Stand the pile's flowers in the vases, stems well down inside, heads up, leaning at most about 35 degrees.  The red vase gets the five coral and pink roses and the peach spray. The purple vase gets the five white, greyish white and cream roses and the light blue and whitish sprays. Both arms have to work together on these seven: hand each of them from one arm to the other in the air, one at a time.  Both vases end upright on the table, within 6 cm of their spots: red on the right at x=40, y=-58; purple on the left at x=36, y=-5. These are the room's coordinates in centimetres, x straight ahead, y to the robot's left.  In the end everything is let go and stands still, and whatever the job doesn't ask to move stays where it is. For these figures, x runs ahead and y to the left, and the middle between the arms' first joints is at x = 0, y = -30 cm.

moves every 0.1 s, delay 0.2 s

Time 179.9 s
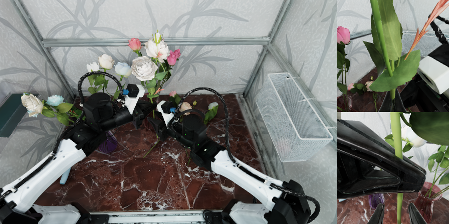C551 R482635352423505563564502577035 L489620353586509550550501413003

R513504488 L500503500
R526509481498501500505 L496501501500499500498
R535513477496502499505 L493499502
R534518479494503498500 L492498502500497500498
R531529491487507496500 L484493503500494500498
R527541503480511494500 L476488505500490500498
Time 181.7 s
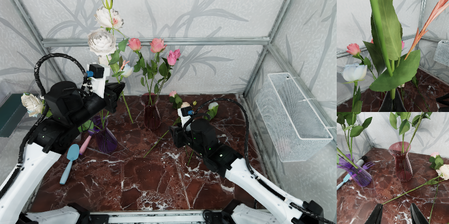C551 R505653352448541575586523546039 L459601362555507583584502445003

R522529509481515495500 L462492507495483501498
R524532510479516495500 L462495509494482501498
R527534512477518495500 L464495509494483501498
R528536512475519494500 L467497508495485501498
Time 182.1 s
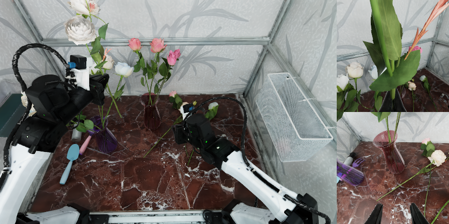C551 R508658355458553574591526534039 L448594363542506591591501458003

R528536510475519494500 L474502506495488501498
R529536508474519494500 L479504505495490501498
R530537507474519494500 L487507503495494501498
R530537505474519494500 L491507502496496501498
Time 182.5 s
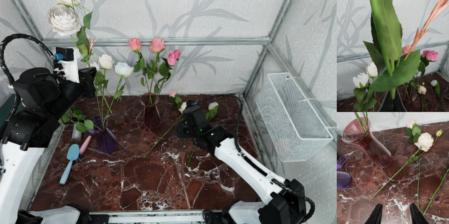C551 R514667362474571566596527510039 L439590366528507596596501472003

R530537504474519494500 L494508501496497501498
R529536503474519493500 L495507501497498500498
R530535502474519493500 L495506501497498500498
R529535501473519493500 L496505500497498500498
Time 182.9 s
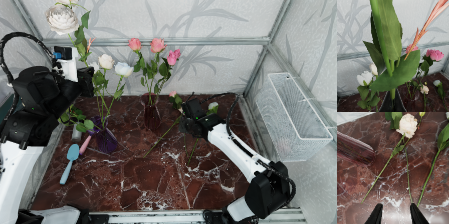C551 R520674366485583554597523491039 L438590366526509596596501474003

R525527495479514494500 L497505500
R523525493480513495500 L498503500
R522523491481512495500 L499502500
R521521495481512496500
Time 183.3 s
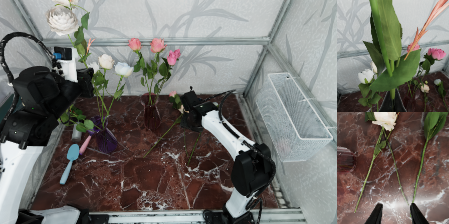C551 R525682371496592539595516472039 L437592366525511596597500475003

R518520492484510496500
R516518488484508496500
R514515488486507497500
R514514491486507497500
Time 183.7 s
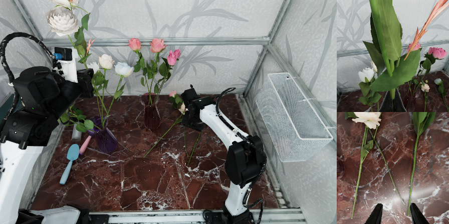C551 R529686372502596528592509462039 L437592366524511596597500476003

R515516491486508497500
R514515489487507497500
R513515489487506497500
R513514489487506497500
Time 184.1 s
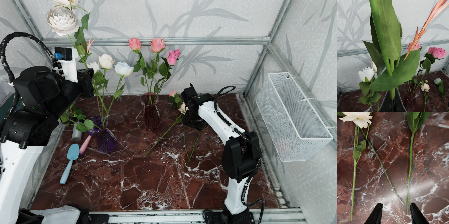C551 R530688374504597523590506457039 L437592366524511596597500476003

R512513490488505498500
R511512488489505498500
R510509486490504498500
R509507487491503498500
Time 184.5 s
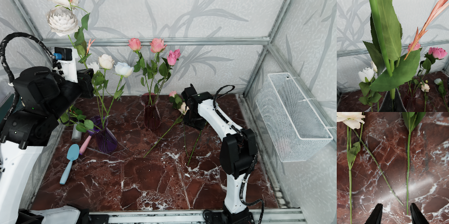C551 R532690374506598518588503453039 L437592366524511596597500476003

R508507488492502498500
R508509488492502498500
R507508489493502498500
R506505491495501499500
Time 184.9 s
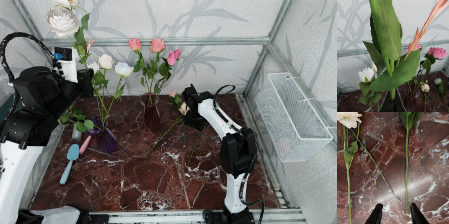C551 R532690374506598516588502453039 L437592366524511596597500476003

R503503494497501499500
R501501497
R500501498
hold
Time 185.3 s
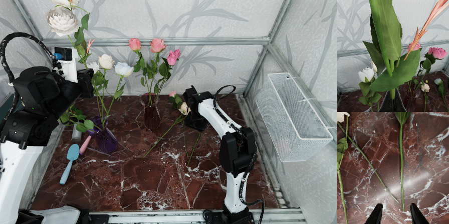C551 R534691372508599511587499451039 L437592366524511596597500476003

hold
hold
R503507502498499501488 L497500501501497500498
R506513504497499502488 L495501501500495500498
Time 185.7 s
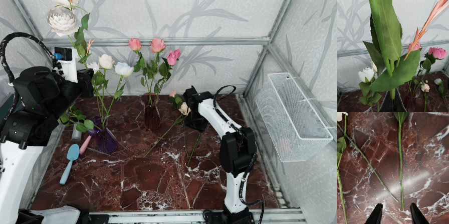C551 R534691371508599511587499451039 L437592366524511596597500476003

R511524507494498503493 L490503502500490500498
R515531509492497504500 L487506502500486500498
R515536510492496505500 L483509503500481500498
R513537510493495506500 L478512503499476500498
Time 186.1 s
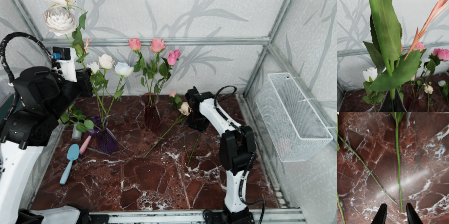C551 R536695372507600506586497450028 L435592367518511598598500482003

R507532508496494505500 L473513503499473500498
R502529505498495504500 L470511502499470500498
R498525503500495503500 L469513503499469500498
R497523503501496502500 L469515504499468500498
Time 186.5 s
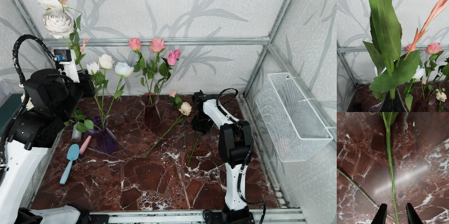C551 R541707374503600498587497451028 L429594367495511599600501505003

R498522504502497502500 L470517504498469501498
R498522505502497502500 L471518503498470501498
R499523504501498501500 L475524502498474501498
R499523504 L478529500498477501498
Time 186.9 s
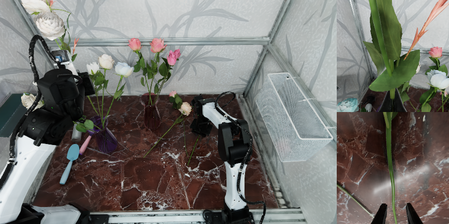C551 R541714374502600498588497452028 L421596369467511594594501533003

R499520503 L485539499498484501498
R500517503 L492546499499490501498
R500511503 L496549497500495500498
R500508502 L496543494502497498498
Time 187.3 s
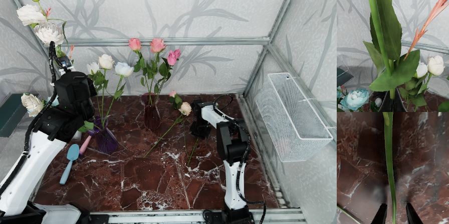C551 R541719374502600497588497452028 L416605370451512586587503549003

R500508502 L495536494504498496498
R500508502 L495536495504499495498
R500508502 L496527496503499495498
R500507502 L495530498502499494498
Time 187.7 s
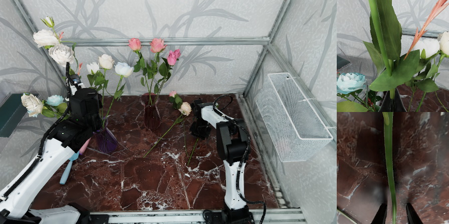C551 R541719374502600497588497452028 L415623369449514585586504551003

R500507502 L492533499502500493498
R500507502 L491533498501500493498
R500507501501499501472 L491537498499500492498
R500507501501499501472 L493535499500501491498
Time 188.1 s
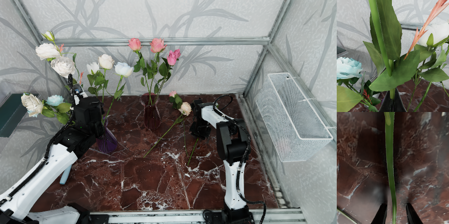C551 R541719374501600497588498453028 L413633369448516584585500553003

R502507499500499499489 L494531498500501492498
R502507497 L494531498499501492498
R502507497 L496527498500502492498
R502507498 L495527498499501492498
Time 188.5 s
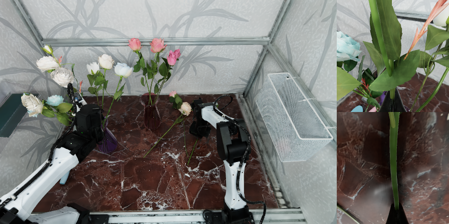C551 R540719375500600499588500453002 L411641370449519584585494553003

R502507498 L497523497499502494498
R502507498 L498520498499502494498
R502507498 L499519497499502495498
R502507498 L499518497498501495498
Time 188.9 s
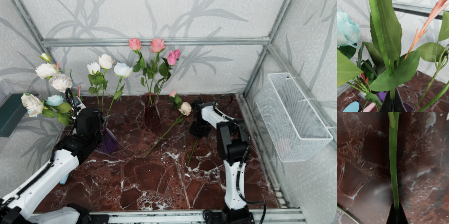C551 R540719375500600499588500453002 L409647370450522584584489553003

R502507498 L499518497498501496498
R502507498 L499518497498502496498
R502507498 L499520496497502497498
R502507498 L498519496497502497498
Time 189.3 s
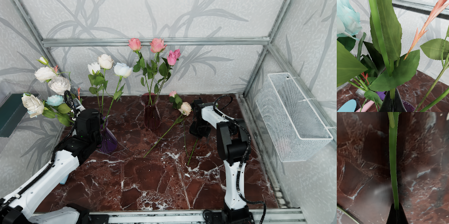C551 R540719375500600499588500453002 L409650370451523584583485553003

R502507498 L499515496498501498498
R502507498 L499512496498501498498
R502507498 L500509496
R502507498 L500508496
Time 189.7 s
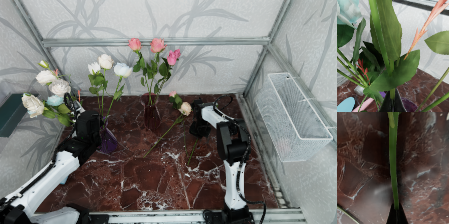C551 R540719375500600499588500453002 L409653370452525584583483553003

R502507498 L500508496
R502507498 L500508496
R502507498 L500508496
R502507498 L500507497
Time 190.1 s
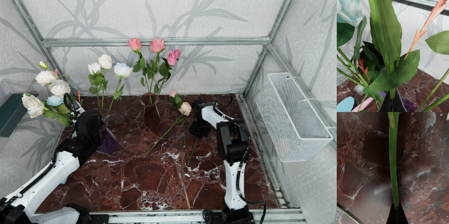C551 R540719375500600499588500453002 L409654370452525584583482553003

R502507498 L500506498
R502507498 L499505499
R502507498 L499504499
R502507498 L499503499
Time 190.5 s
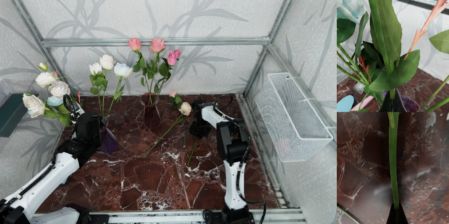C551 R540719375500600499588500453002 L409654369453526584583481552003

R502507498 L499502499
R502507498
R502507498
R502507498
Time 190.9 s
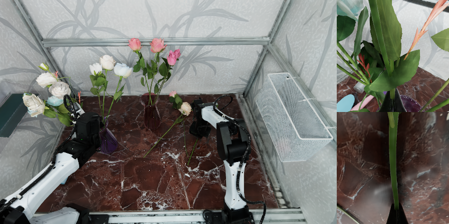C551 R540719375500600499588500453001 L409655369453527584583482552003

R502507498
R502497497501499498499 L498509500499500498498
R502487496504499497499 L496519500499500495498
R501473493509496496499 L496521500499500494498
R501459491513494495499 L498516501501500494498
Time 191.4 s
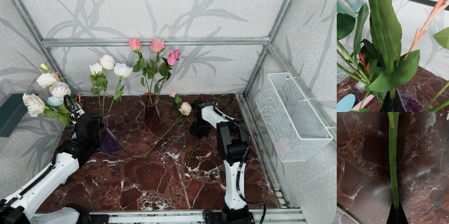C551 R540719375500600500588500453002 L408657369453528584583483553003

R500451494516493495499 L499508502503500495498
R495442498520491496499 L499503502503499496529
R493441497521490496499 L498501502502499497529
R494443493520490496499 L497502501501498498520
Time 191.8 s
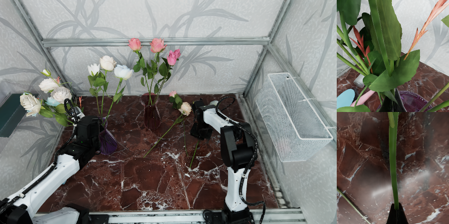C551 R541712371502600507590501456002 L408662368455531584583481552007

R491443492519491498499 L494505499499496500500
R489444491519492500499 L493505499499496500500
R488445490519493501499 L493505499499496500500
R491457493515495500499 L494505499499496500500
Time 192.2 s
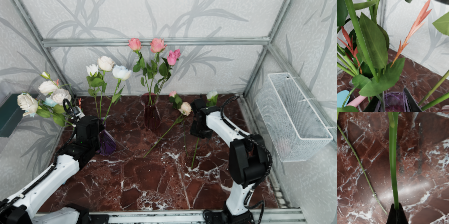C551 R538698368502597523594506465002 L409661369458530585584477550030

R489457492515496501499 L497505493498497501500
R487456491515496502499 L500505488498497501500
R485451487516495504499 L503505483498497501500
R488455491515497504499 L503505483498498502500
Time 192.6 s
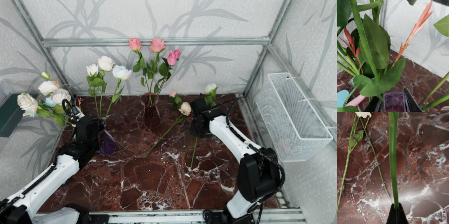C551 R535688364499594535595512472002 L408661369457530585583476550030

R489455490515498504499 L506504478497498502500
R488456488515498504499 L510503472497499502500
R485452485516497505499 L514502467497499502500
R489458488514498504499 L512500474
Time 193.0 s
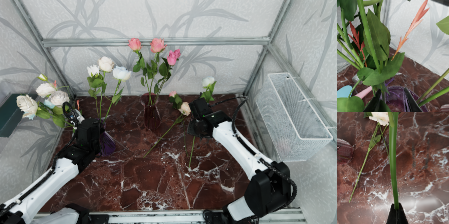C551 R530677361493589545596518479002 L409661364455530584582476553030

R489456489516498505499 L515496476501503501511
R487456489517497505499 L519493476502506501511
R483451488519496506499 L523491473503509501507
R479446488522494507499 L522486480504514501500
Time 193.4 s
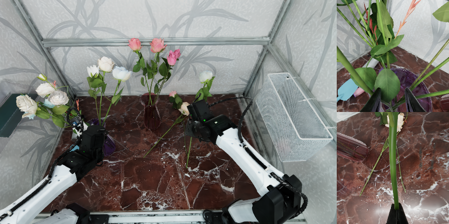C551 R525668356487583554596524486002 L413662356455532583582479553038

R477445490524493508499 L522484487505518501500
R482454494521494507499 L519486494504517501500
R481457497522493507499 L527483498505523502500
R479457499525491506499 L533480499506527502500
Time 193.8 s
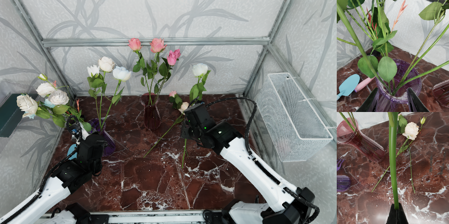C551 R518657351477574564595530499002 L417660349462529588587479544042

R473459499527487506499 L537476498507531502500
R471457501529485506499 L539472497508533502500
R471458505531484507499 L540471497509534502500
R469458506531483507499 L541473497509535503500
